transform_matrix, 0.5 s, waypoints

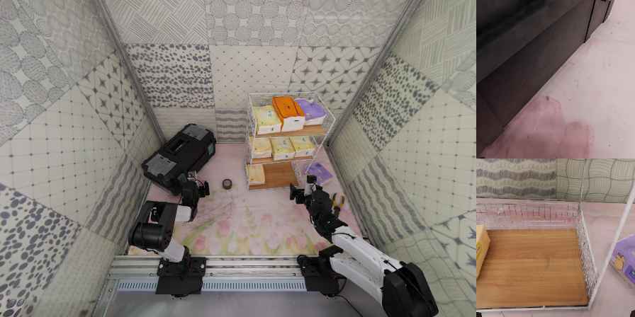R 314 -238 160, 95 7 -31, 7 -100 1, 93. L 378 289 62, 88 7 -47, 9 -100 3, 93. Camera -119 76 892, 63 -1 -77, 0 -100 1
right matrix: 0.313 0.072 0.947 0.314 0.030 -0.997 0.066 -0.238 0.949 0.008 -0.314 0.160; gripper: 0.093
left matrix: 0.467 0.091 0.879 0.378 0.071 -0.995 0.065 0.289 0.881 0.032 -0.471 0.062; gripper: 0.093

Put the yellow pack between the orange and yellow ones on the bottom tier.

right matrix: 0.131 0.133 0.982 0.309 0.024 -0.991 0.131 -0.163 0.991 0.006 -0.133 0.277
